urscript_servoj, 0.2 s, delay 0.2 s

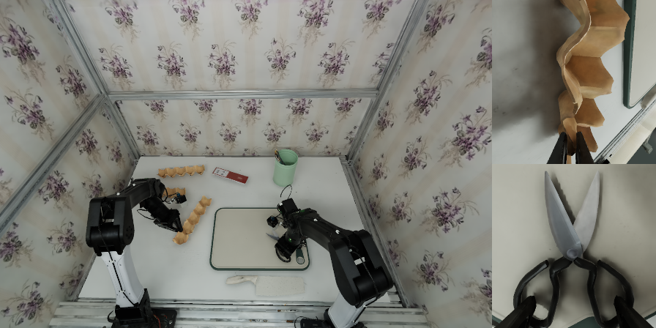R joints 23 99 56 -43 -2 -25, 272 -180 27, 6 6 -100, 75 -66 1, 74. L joints 7 118 79 -70 28 30, 311 263 46, -21 -50 -84, -25 -80 54, 7. Camera -108 -53 916, 67 6 -74, 6 -100 -2
servoj([0.3942, 1.7231, 0.9783, -0.7511, -0.0353, -0.4439]) # right
rq_move(45) # right
servoj([0.1277, 2.0544, 1.3867, -1.2148, 0.4926, 0.5253]) # left
rq_move(234) # left

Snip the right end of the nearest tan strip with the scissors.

servoj([0.3942, 1.7221, 0.9760, -0.7510, -0.0353, -0.4439]) # right
rq_move(47) # right
servoj([0.1272, 2.0511, 1.3893, -1.2163, 0.4920, 0.5285]) # left
rq_move(186) # left
